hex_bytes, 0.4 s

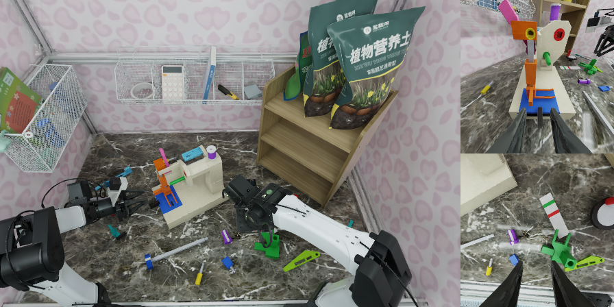R 58 747 348, -5 96 28, 100 4 7, 42. L -303 767 456, 86 21 46, 48 -6 -87, 34. Camera 879, -1 77 64, 100 1 0

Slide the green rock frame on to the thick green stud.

76697986C7AA6A69498F08097F780080780681FA04
